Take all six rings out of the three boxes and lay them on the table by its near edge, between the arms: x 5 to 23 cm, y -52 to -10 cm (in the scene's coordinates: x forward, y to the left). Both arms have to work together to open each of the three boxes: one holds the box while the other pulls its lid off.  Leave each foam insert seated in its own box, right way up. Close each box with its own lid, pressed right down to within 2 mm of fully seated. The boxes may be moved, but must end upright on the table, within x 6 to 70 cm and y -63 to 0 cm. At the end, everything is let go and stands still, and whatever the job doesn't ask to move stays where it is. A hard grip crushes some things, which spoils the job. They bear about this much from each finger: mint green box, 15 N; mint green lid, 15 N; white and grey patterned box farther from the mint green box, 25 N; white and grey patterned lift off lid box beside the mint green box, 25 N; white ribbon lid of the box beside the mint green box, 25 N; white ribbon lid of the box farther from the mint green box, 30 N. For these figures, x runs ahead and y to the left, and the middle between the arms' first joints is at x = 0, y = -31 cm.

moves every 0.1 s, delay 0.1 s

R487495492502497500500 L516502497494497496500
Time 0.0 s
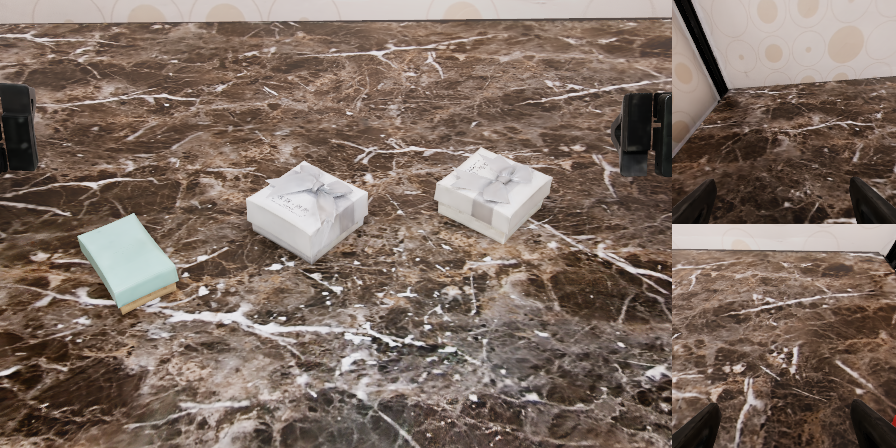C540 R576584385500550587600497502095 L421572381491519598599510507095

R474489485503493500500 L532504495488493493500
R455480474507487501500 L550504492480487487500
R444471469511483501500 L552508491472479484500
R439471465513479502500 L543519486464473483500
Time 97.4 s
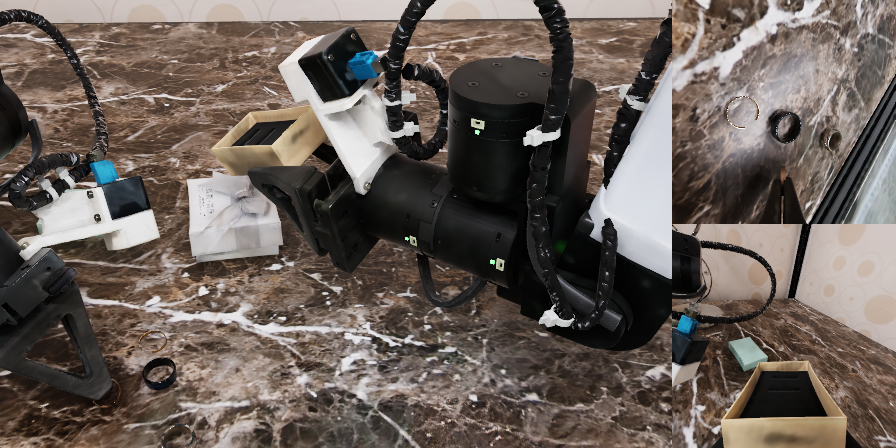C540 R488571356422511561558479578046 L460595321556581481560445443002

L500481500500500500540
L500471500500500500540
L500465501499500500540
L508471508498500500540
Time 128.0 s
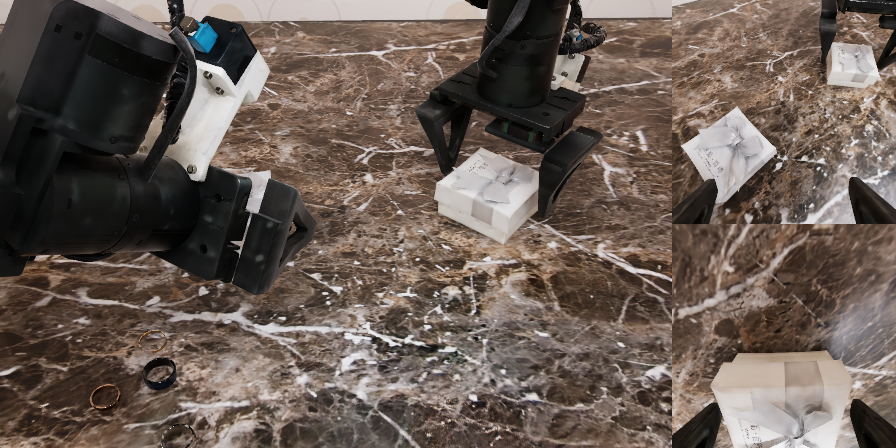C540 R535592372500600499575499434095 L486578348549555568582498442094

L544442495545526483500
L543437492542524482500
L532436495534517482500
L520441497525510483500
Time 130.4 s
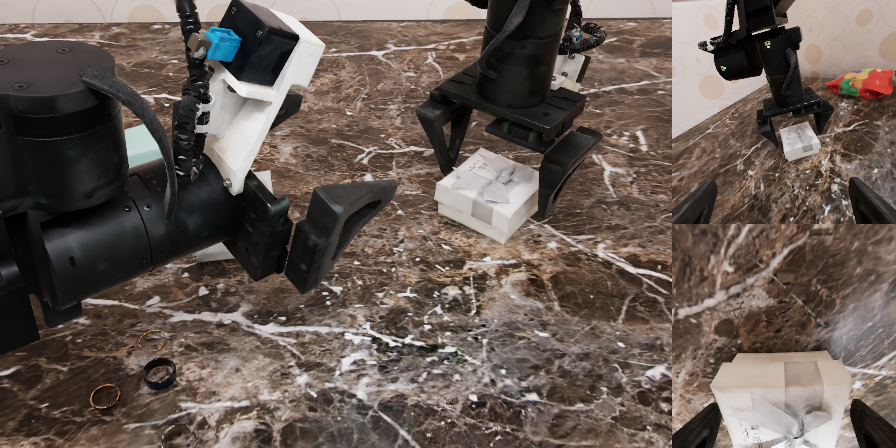C540 R535592372500600499575499434095 L501562346576510564562520424094

hold
hold
hold
hold
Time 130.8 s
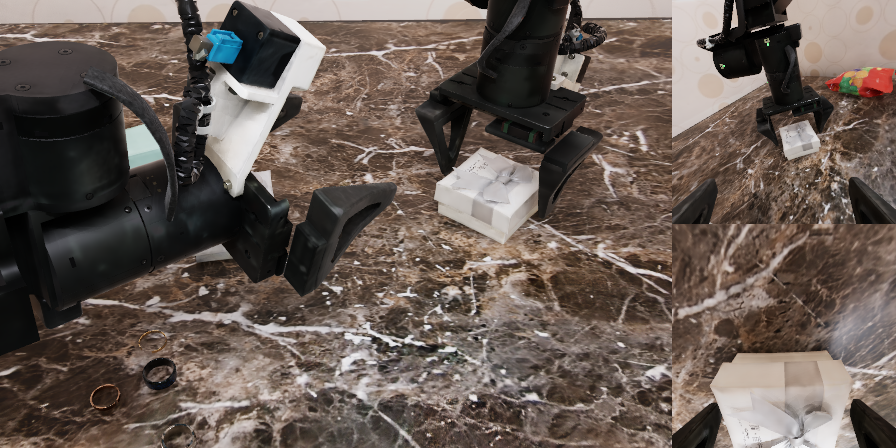C540 R535592372500600499575499434095 L501563346576511564562520424094

hold
R500500500499501500495
R500499500500501500495
R500499500500501500492
R500498501500501500492
R500498501500500500492
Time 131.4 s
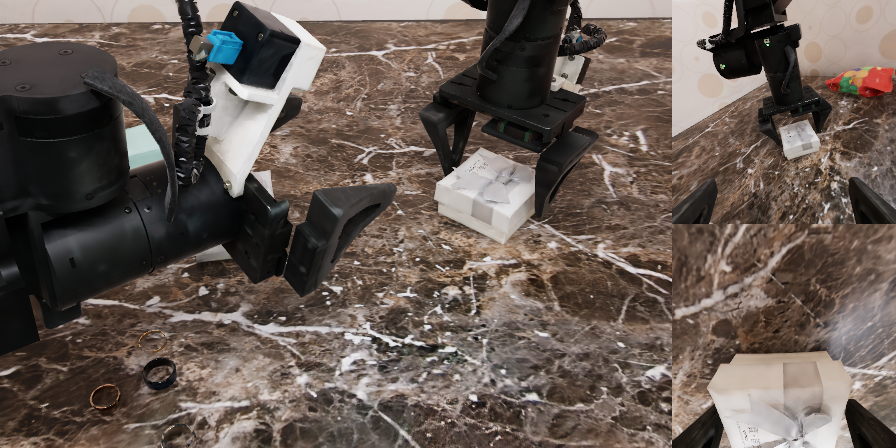C540 R535593372501600498575498434084 L501563346576511564561520424094

R500498501500500500492
R499498501500500500492
R499498502500500501492
R499498502
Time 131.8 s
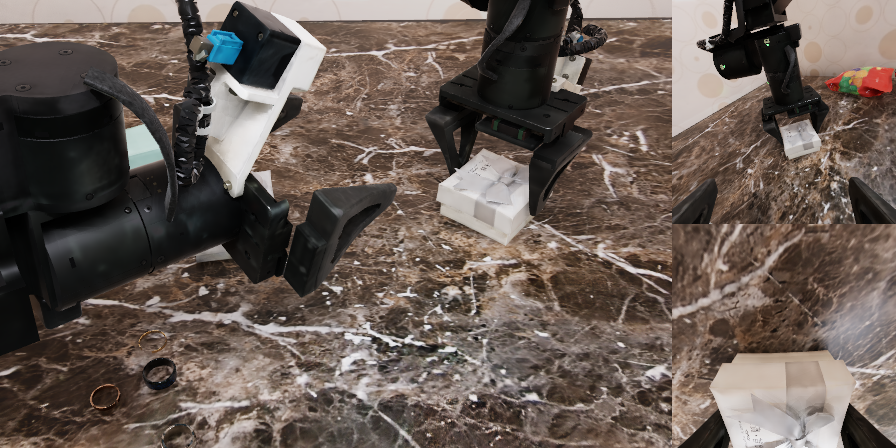C540 R535593372501600498575498434075 L501563346576511564561520424094

R499498502
R498499502
R499499502501500501507
R499499501
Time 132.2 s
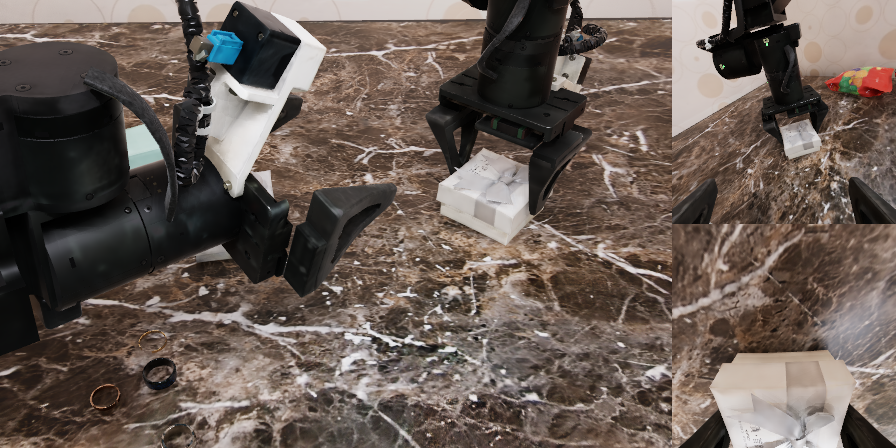C540 R535593372501600498575498434075 L501563346576511564561520424094

hold
hold
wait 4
R499487500501495502500 L500499500
R498476498502490503500
